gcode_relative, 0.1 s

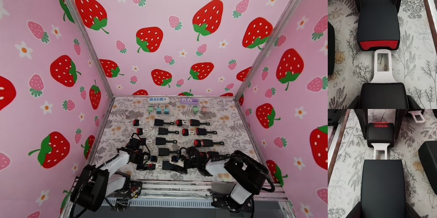R 147 37 22, -5 84 -54, 100 5 -1, 47. L 135 170 20, 2 -66 -75, -100 -3 -1, 53. Camera -108 49 903, 62 9 -78, 13 -99 -1

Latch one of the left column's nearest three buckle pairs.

T1 G91 G1 X0.0 Y0.0 Z0.0 A0.0 B0.0 C0.0 S35.8
T2 G91 G1 X-0.1 Y-2.7 Z-0.1 A0.0 B0.0 C0.0 S40.4
